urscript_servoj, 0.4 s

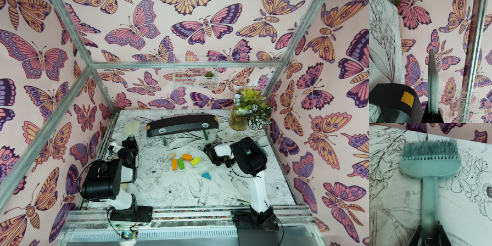R joints 32 127 68 -47 62 108, 341 -267 12, 34 -82 -46, -92 -39 2, 20. L joints 8 89 12 75 -4 -90, 365 371 165, 97 22 -3, 3 0 100, 3. Camera -118 43 898, 63 3 -77, 5 -100 1
servoj([0.5535, 2.2172, 1.1814, -0.8257, 1.0794, 1.8863]) # right
rq_move(202) # right
servoj([0.1460, 1.5522, 0.2148, 1.3061, -0.0756, -1.5642]) # left
rq_move(247) # left

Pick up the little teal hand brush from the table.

servoj([0.5202, 2.1868, 1.1529, -0.7457, 1.0845, 1.7972]) # right
rq_move(165) # right
rq_move(255) # left
